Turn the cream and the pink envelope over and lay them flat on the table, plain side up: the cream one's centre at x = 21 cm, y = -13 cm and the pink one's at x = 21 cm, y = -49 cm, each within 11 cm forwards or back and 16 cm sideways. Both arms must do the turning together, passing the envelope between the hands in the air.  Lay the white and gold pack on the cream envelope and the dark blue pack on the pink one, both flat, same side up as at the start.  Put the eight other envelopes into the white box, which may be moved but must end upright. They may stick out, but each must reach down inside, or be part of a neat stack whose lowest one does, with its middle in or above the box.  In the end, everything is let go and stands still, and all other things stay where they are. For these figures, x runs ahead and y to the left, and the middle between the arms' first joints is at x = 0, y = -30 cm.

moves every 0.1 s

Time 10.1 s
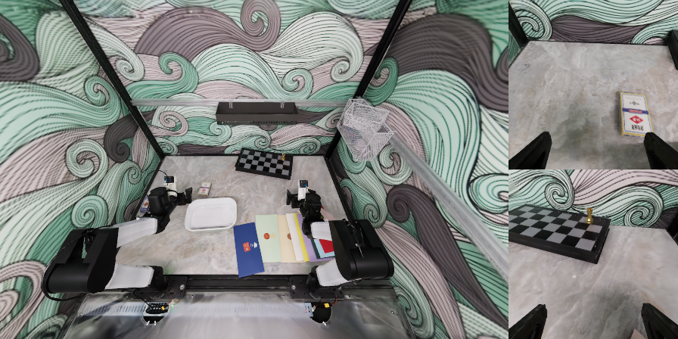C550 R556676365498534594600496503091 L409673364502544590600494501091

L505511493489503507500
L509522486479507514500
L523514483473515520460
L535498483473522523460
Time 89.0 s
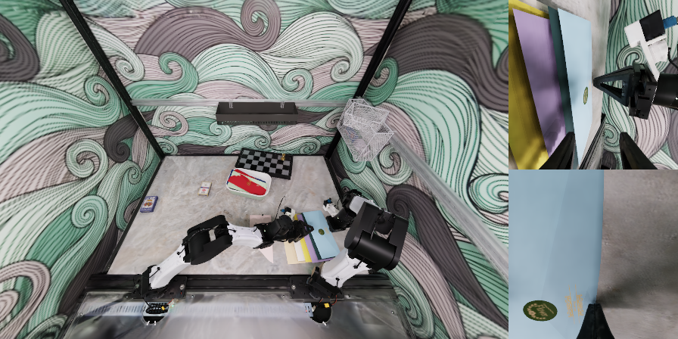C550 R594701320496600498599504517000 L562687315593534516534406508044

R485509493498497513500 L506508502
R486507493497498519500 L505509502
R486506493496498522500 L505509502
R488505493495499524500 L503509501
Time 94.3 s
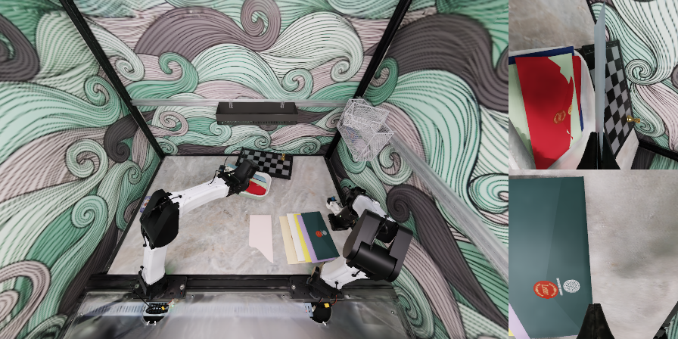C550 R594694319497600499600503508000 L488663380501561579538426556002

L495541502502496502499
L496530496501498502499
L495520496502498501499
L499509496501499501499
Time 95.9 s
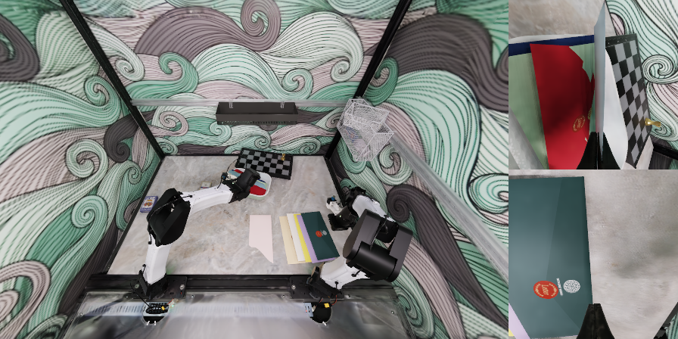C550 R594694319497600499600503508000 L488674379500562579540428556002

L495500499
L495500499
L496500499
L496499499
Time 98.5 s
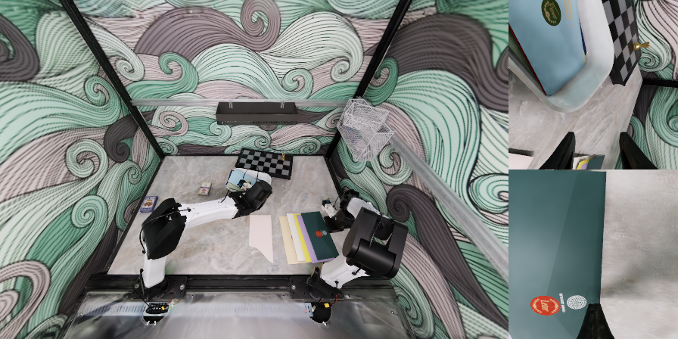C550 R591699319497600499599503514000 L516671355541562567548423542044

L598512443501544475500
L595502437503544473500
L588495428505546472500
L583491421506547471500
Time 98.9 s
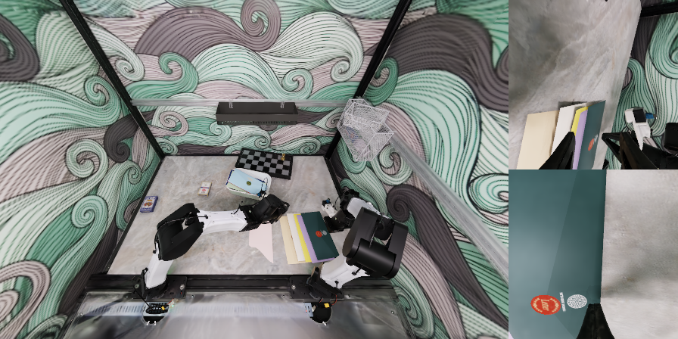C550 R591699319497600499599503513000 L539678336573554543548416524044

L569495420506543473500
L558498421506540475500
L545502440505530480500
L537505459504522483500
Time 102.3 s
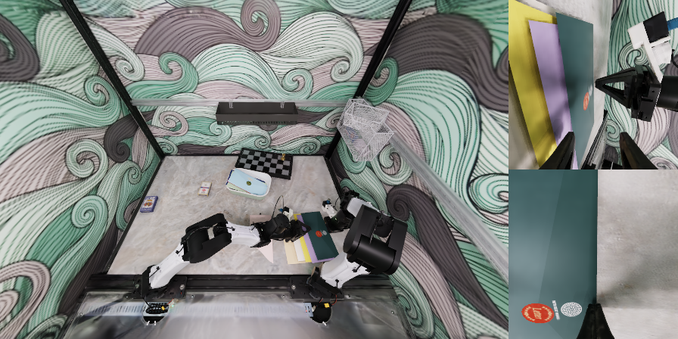C550 R592701319497600499599504512000 L560688316593534513534406507044

R483510490498496514500 L506506500
R484507491497497519500 L504505499
R484506491496496523500 L503504500
R486505492496497525500 L501503499
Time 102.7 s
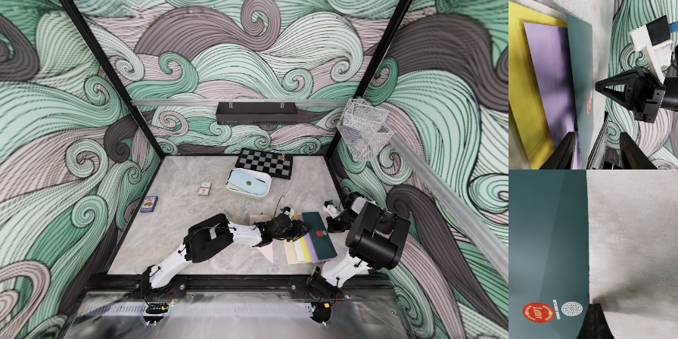C550 R591702319483599498598517511000 L561689316593535513534406507044

R488505493496497525500 L500503499
R492506494496498522500 L499502499
R495508496497498518500 L499502499
R495508496498498512500 L499502499
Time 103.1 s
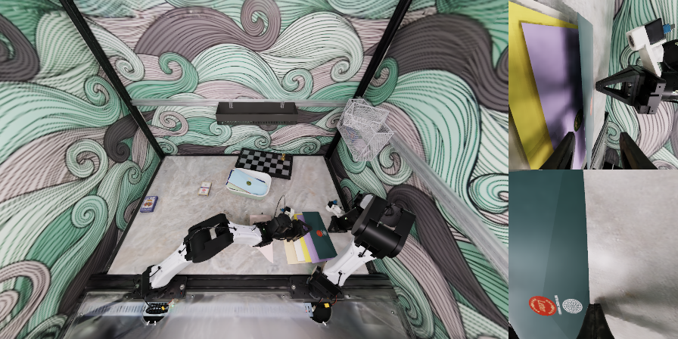C550 R591702319464593496593536509000 L561689316593535513535406507044

R494508496499497507500 L499502499
R494508496500496503500
R495508496500497502500
R495508496499497502500
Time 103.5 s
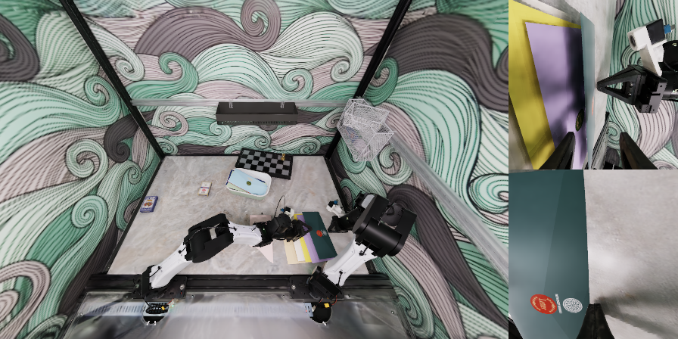C550 R591702319462592496592538509000 L561690316593536513535407507044

R495508496499497502500
R495508496499498502500
R495508496499498502500
R495508496499498502500
R495508496499498502500
R495508496499498502500
R495508496499498502500
R495508496
R495508496 L503506500500499502500
R495508496 L507512500499498505500
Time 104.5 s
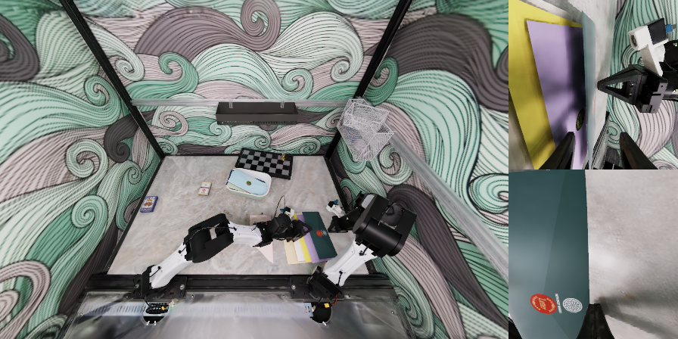C550 R591702319462592496592538510000 L561690316592536512536407508044

R496508496 L516512502498498505500
R496508496 L525508503498498504500
R495508496 L528502503500498501500
R495508496 L527499503
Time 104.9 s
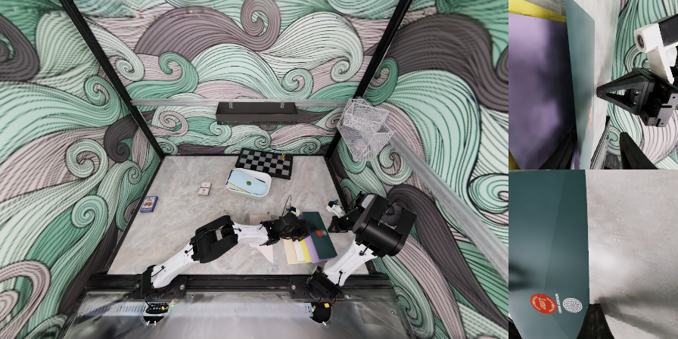C550 R591702319462592496592538510000 L568691317592538512537407509044

R496503491496499501500 L518500502501498500460
R498499486492499500500 L510501502501498500460
R503492485491500499500 L504500502501498500477
R508484485490501498500 L505493503502498497500
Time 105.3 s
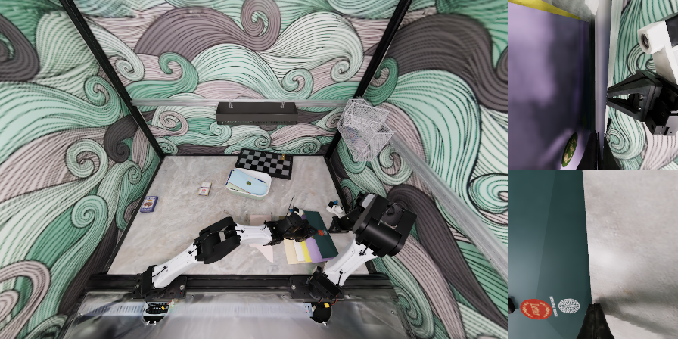C550 R593701318463593493592537510000 L572692317591539512538408509002

R515474491493501492500 L506480503502499492500
R521466498497501486500 L507468503503500487500
R517465503501500484500 L499455506504499482500
R512463507505499483500 L490447509503498479499
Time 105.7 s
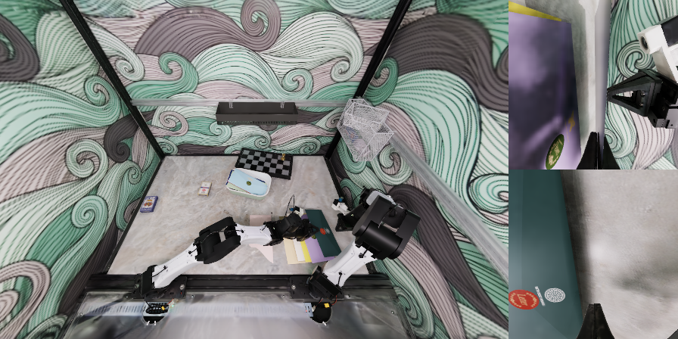C550 R599695318475596492596526509000 L572690317594532512532406508002

R505472505504499488500 L473457516500491490499
R500482502503499494500 L463454526499484498499
R504494504503502494500 L451433540500478502499
R509499508504505491500 L442421549500474505499
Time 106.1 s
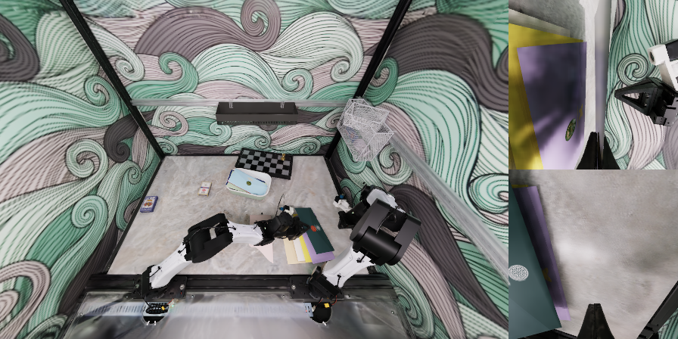C550 R601691320482598494598518510000 L560684321591536521534407515002

R496501507506506485500 L429424554500470509499
R480502502507506480500 L420436556500468512499
R465502493506502483500 L412457554499466516499
R464501489506499486500 L407475552497465520499
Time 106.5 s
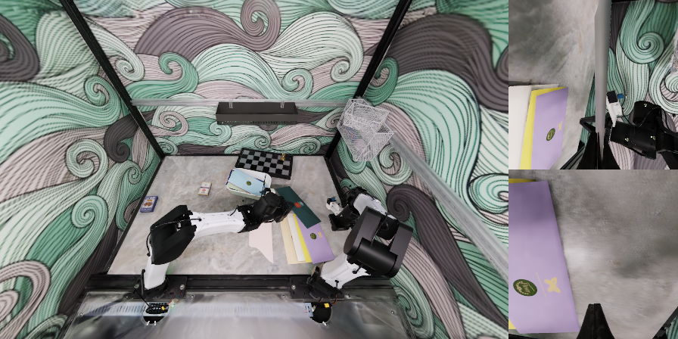C550 R592694318495600496599505511000 L539662337578543546535410525002

R477501492504500494500 L404481551497463521499
R485501494502500500500 L402479551498463521499
R495498500502501501500 L399479549500462522499
R496498501502501501500 L397478547501461522499
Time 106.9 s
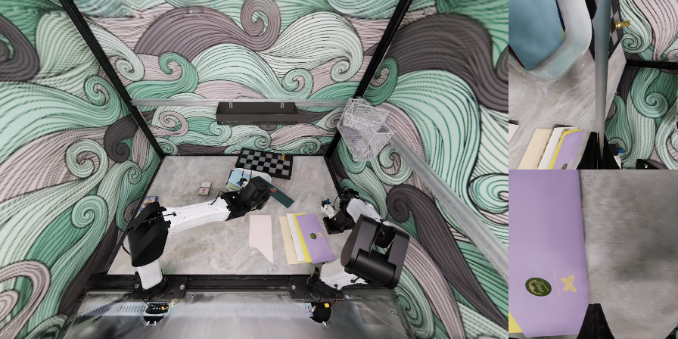C550 R588694316498600497599503512000 L513658352548558566541419541002

R496498501 L403483551501461523499
R497498500502501501500 L408489554501462525499
R497498500502501501500 L432492561505466517499
R497498500 L452502566508470511499
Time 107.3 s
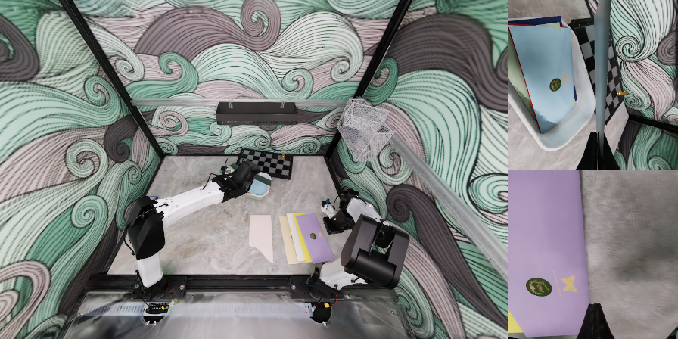C550 R588695316497600497599503512000 L493652371513560579537423552002

R497498500 L469531546506480508499
R498498500 L479547526503487507499
R499497501 L487545507501494506499
R500498501 L493539500500497505499
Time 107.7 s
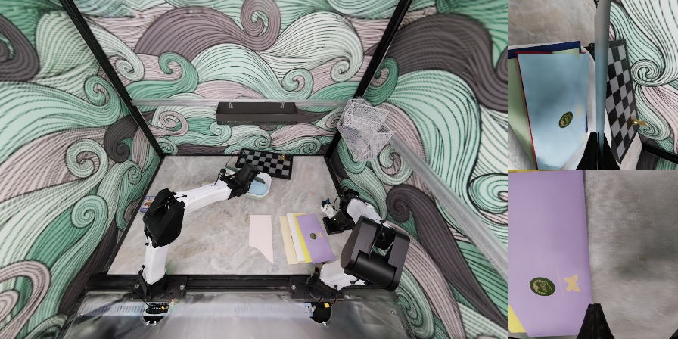C550 R587694316497600498599503512000 L488668379500561579537426557002

L497525497500500504499
L499516496500501504499
L498507497500501503499
L498504498500501503499
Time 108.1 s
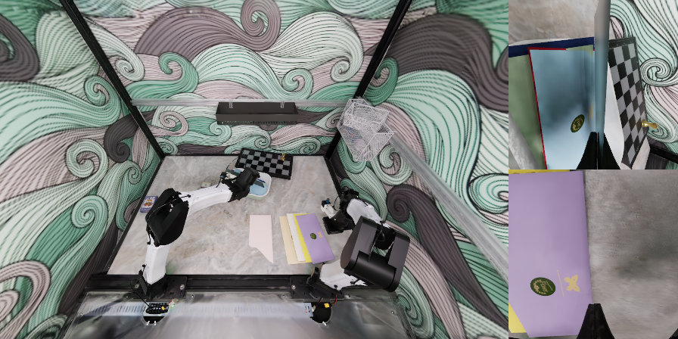C550 R587694316497600499599503511000 L488673379500562579538427557002

L498504498500501503499
L498504498500501503499
L497503498500500503499
L497503498500500503499
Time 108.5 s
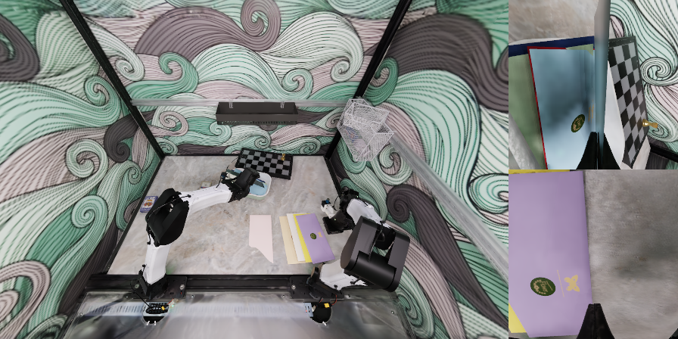C550 R587694316497600499599503511000 L488673379500562579538427557002

L497502498
L498502498
hold
hold
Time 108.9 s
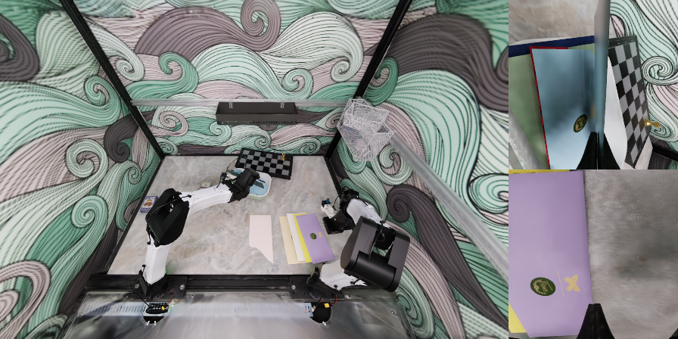C550 R587694316497600499599503511000 L488673378500562579539428557002

L498500499
L498500500
L498500500
L498500500
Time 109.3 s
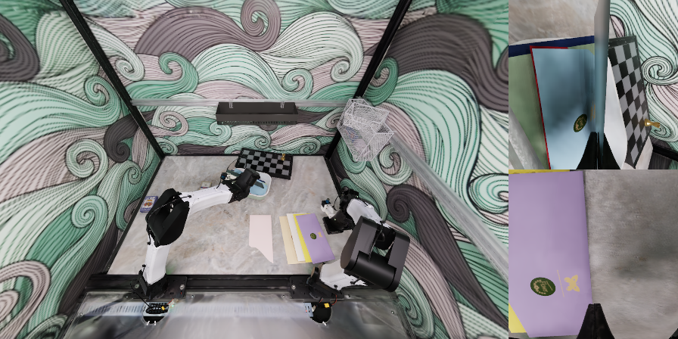C550 R587694316497600499599503511000 L488673378500562579539428557002

hold
hold
hold
hold
R500507506503497499500 L499501500500500501529
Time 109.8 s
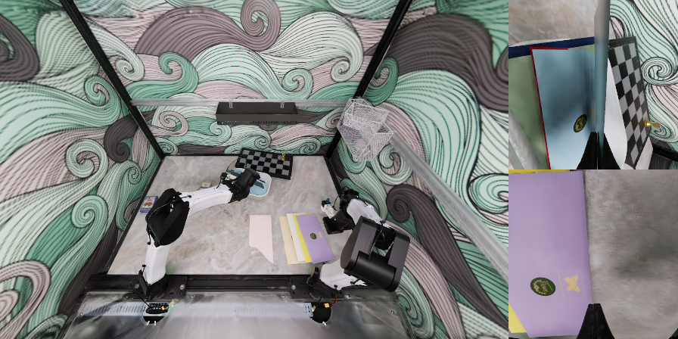C550 R587694316497600499599503511000 L487673378499561579540428557006

R499514512505493498500 L499500500500500501529
R496519509503493499500 L495501494499498502520
R492521506500492500500 L492501489498496503500
R493514501498496501500 L491494480498496503500
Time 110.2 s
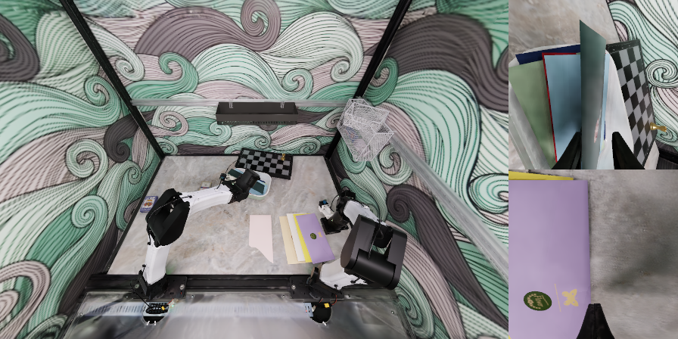C550 R586698318498600501599502515000 L486675377495562578542430559029

R495507496497500502500 L493485475499496502500
R498502496 L511472468498503494500
R499502497 L528459465497510486500
R498502497 L558455470501521478515
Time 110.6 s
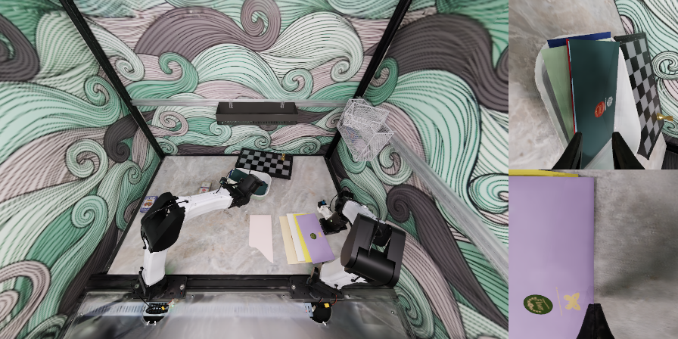C550 R586699317498600501599502516000 L489671367498565576544432559033

R498502497 L582461474505530474515
R498502497 L595486469504536474508
R498502497 L600504461502539475500
R497502497 L598509451501541476500
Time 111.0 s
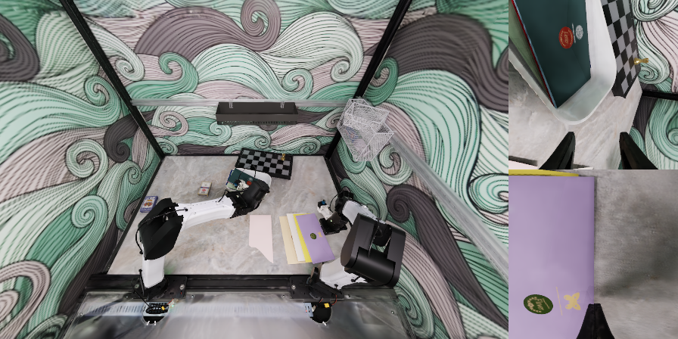C550 R586699317498600501599502516000 L511670356534561572546423544044

R498502498 L595511445501543476500
R498502498 L588505435502544476500
R499502499 L584496428504545474500
L576489419505546473500
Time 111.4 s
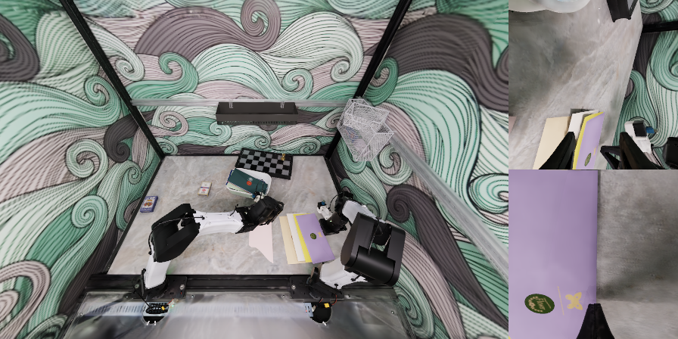C550 R585699317497600499599503516000 L533679337568554550547416527044

L569485413506547472500
L554490417506541475500
L542495424505536478500
L532499448504525483500
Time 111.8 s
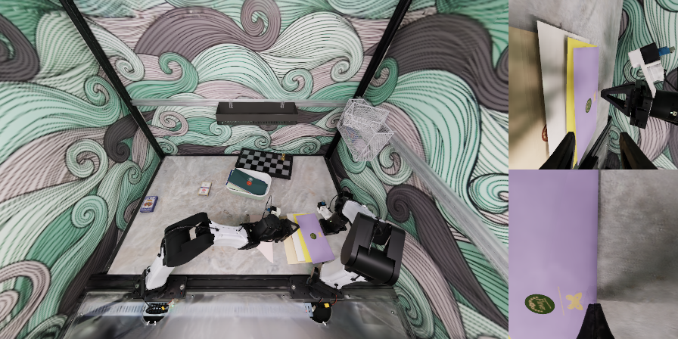C550 R585699317497600499599503516000 L546685314588542522541409510044

L526501469503517486500
L515499492501507491500
L508496505499500494500
L507486507500500494500
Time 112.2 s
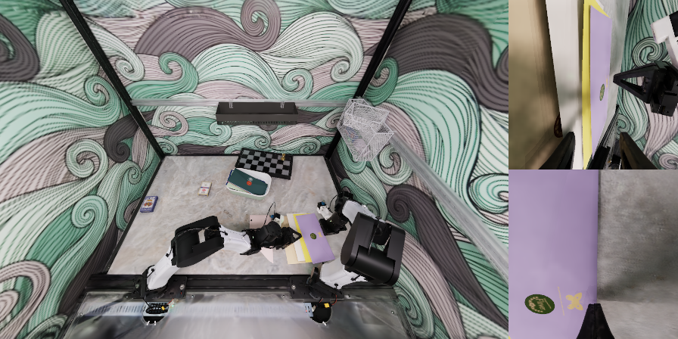C550 R585699317497600499599504516000 L548692309590541516541409508044

L509482505500501493500
L509482504500501493500
L509482504500501493500
L508482504500501493500
L508482504500501493500
L507484504500501493500
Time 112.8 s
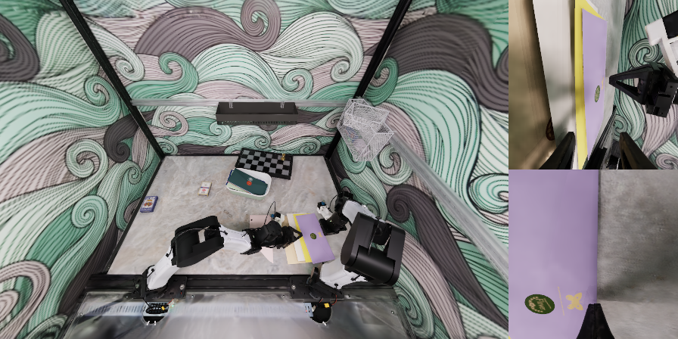C550 R585699317497600499599504516000 L549690310591539516538408508044

L505488502500501495500
L503493500500501497500
L502498498
L501500497
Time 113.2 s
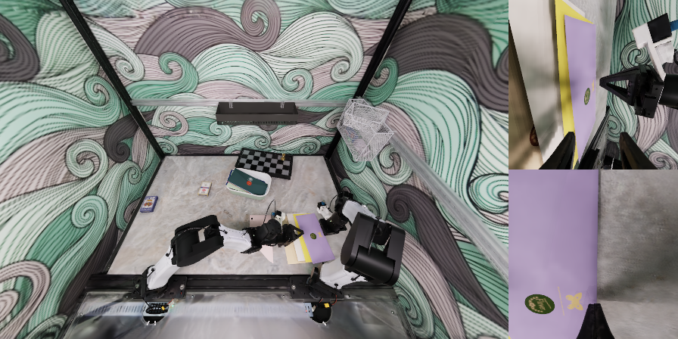C550 R585699317497600499599504516000 L550687311592536516535407508044

L501500498
L500501498
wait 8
R501504500 L501503501
R501508500 L502503501
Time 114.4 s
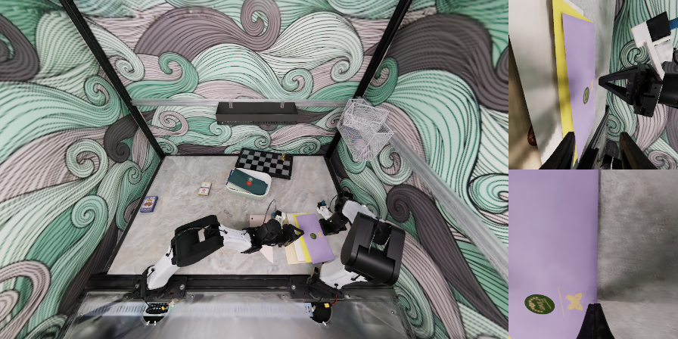C550 R585700317497600499599504516000 L550687311592535516534406508044

R499513498 L504504501
R496516496500499501500 L506505501
R492513493499498506500 L507507501
R489509492498497510500 L507508502
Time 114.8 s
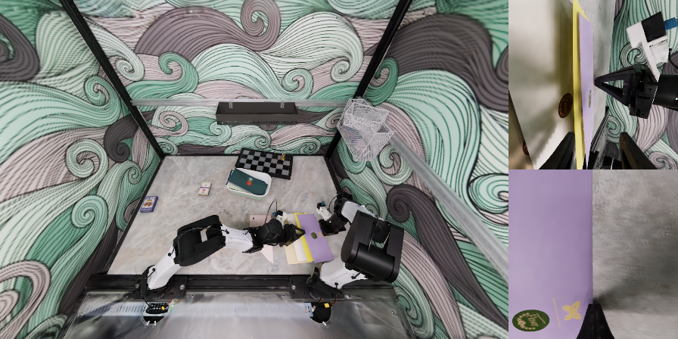C550 R585702317496600500599504515000 L552688312592535516534406508044

R488508491497497514500 L507508502
R488507491496497517500 L507507501
R489507492495497518500 L505505500
R490506492495497518500 L504505500
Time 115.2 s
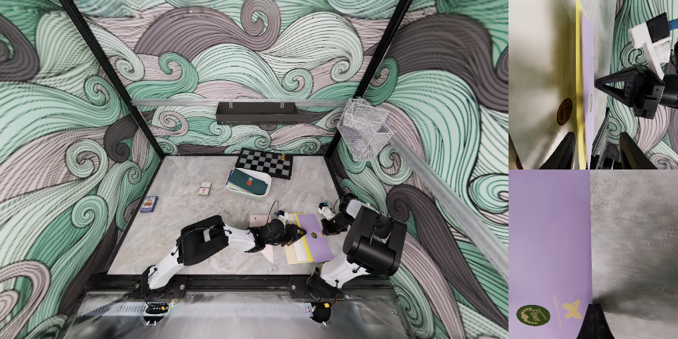C550 R585702317483599498598517514000 L554689312593534516534406508044

R493507493496497516500 L502505500
R496508495497498514500 L501505500
R495508495497498510500 L501505499
R495508494498497506500 L500504499
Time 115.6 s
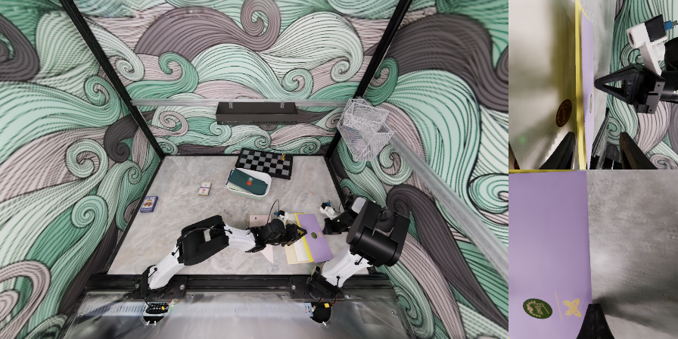C550 R585702317471596497595529512000 L554689312593534516534406508044

R495508494499497502500 L500504499
R496508494499497501500 L500504499
R496508494499497501500 L500503499
R496508494498497501500
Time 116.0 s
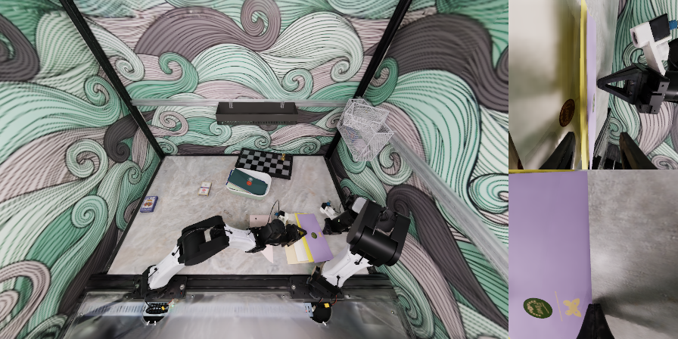C550 R585702317471596497595529513000 L554690312592536516535407508044

R496507494498497501500
R496507494498498501500
R496507494498498501500
R496507494498498501500
R496507494498498501500
R496508494498498501500
R496508494498498501500
R496507494498498501500 L504505500499500502500
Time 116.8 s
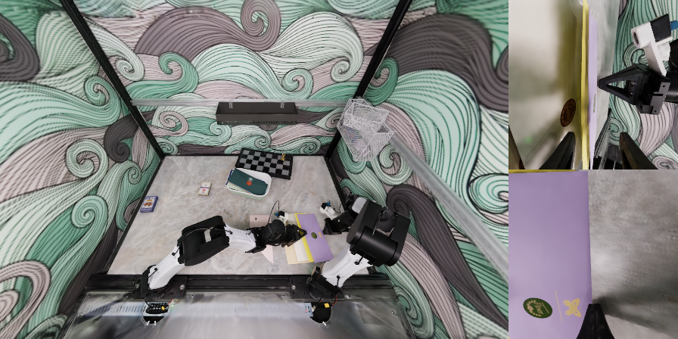C550 R585702317471596497595529513000 L554690312592536516535407508044

R496507494498498501500 L507511500498499504500
R496507494498498501500 L516511503498499504500
R496507494498498501500 L521510504498498503500
R496507494498498501500 L523506504
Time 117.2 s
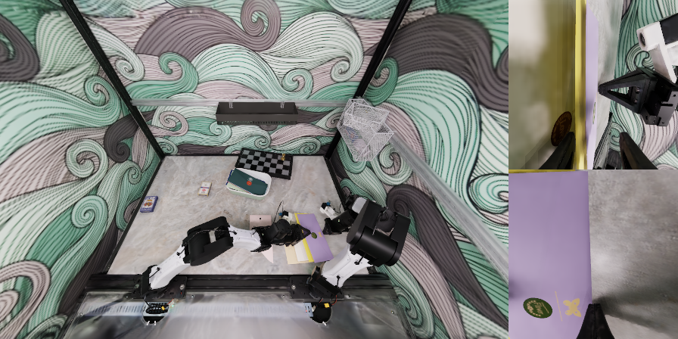C550 R585702317471596497595529513000 L560692313591537517536407510044

R496508494498498501500 L522503504500499501500
R498504489495498500500 L514502502500500500460
R499500484492498499500 L508502502500500500460
R504491482491497498500 L503500501500500500476
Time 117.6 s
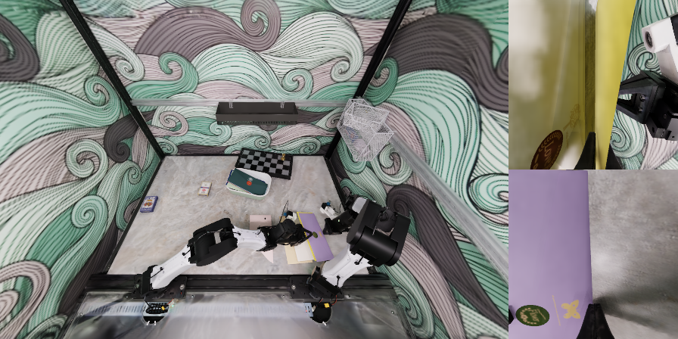C550 R585702317472596496595529513000 L565693313591538517537408510004

R508482481490496497500 L503495501
R516470486493496494500 L504483502501500493500
R522460496498496492500 L504471501502501488500
R521463500502497492500 L496459505503499483497
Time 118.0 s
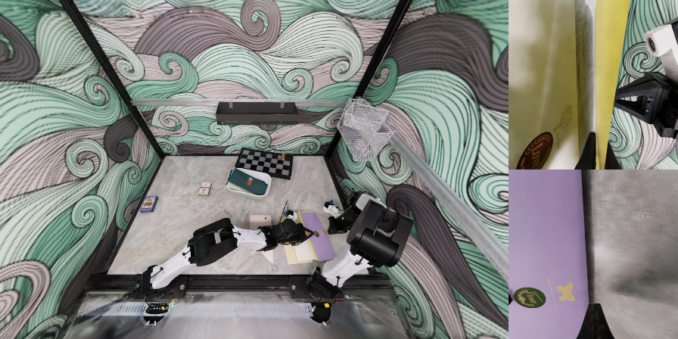C550 R590696316477597491596524514000 L566691314592534517533406509004

R515468501503497492500 L487450509503498480497
R506479497501498496500 L470460517500492491497
R502487496 L461460524498487500497
R500490497 L449440539499480504497
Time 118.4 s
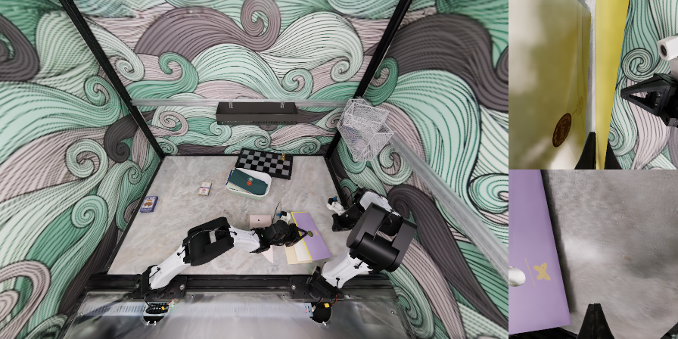C550 R592692317480598493597521515000 L557689315591535522533406514004

R500492498501499499500 L440428549499475507497
R508493505503503495500 L428432554499471511497
R515495512505508491500 L419443556498469514497
R501498515505513486500 L413458557497467517497
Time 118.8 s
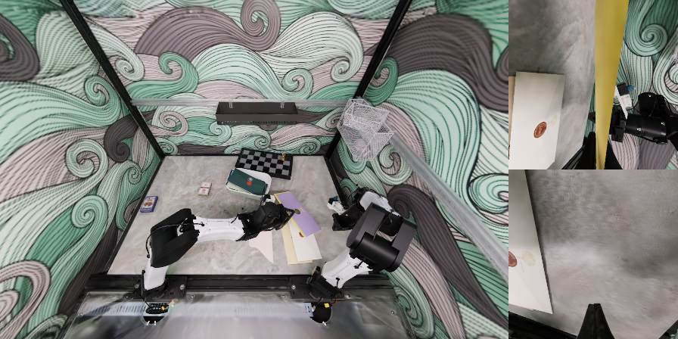C550 R594692318482598495598518512000 L539666331579540546533408522004

R486501516505517482500 L409469557496466520497
R459503506505512483500 L405478554496465522497
R444504499507507484500 L403480552496464523497
R455503493505504491500 L404482551497464523497
